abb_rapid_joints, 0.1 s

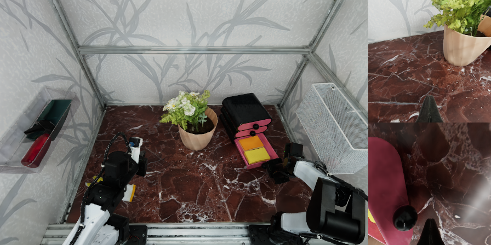R joints -17 79 35 -30 -11 60, 258 -346 38, 34 11 -93, -91 -23 -36, 0. L joints -15 36 28 -17 2 0, 264 224 208, 86 -27 -43, -30 -95 1, 0. Camera -131 57 882, 64 0 -77, 0 -100 0
T_ROB_R: MoveAbsJ [-16.7,78.9,35.4,-29.7,-11.4,59.7], vmax, fine, tool0;
T_ROB_R: g_MoveTo 0.0;
T_ROB_L: MoveAbsJ [-15.2,36.4,28.0,-17.3,1.6,0.0], vmax, fine, tool0;
T_ROB_L: g_MoveTo 0.0;

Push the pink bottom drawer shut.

T_ROB_R: MoveAbsJ [-11.7,87.3,42.0,-22.6,-10.8,65.3], vmax, fine, tool0;
